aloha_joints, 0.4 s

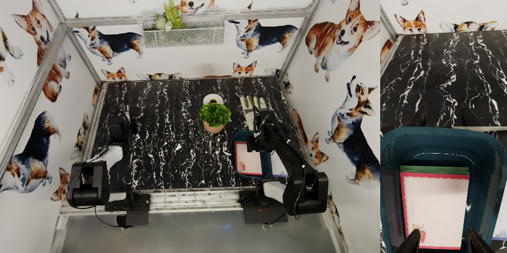R joints 2 66 46 -60 0 7, 208 -292 104, 17 -1 -99, -5 -100 0, 58. L joints 0 76 27 23 -2 3, 381 314 134, 90 4 -43, 2 -100 -6, 40. Camera -191 1 983, 52 1 -86, -3 -100 -3
[-0.002, 1.318, 0.476, 0.395, -0.032, 0.047, 0.44, 0.038, 1.146, 0.809, -1.047, 0.005, 0.118, 0.63]

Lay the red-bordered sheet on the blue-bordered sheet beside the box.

[-0.002, 1.318, 0.476, 0.395, -0.032, 0.047, 0.43, 0.098, 1.162, 0.826, -1.051, 0.046, 0.240, 0.63]
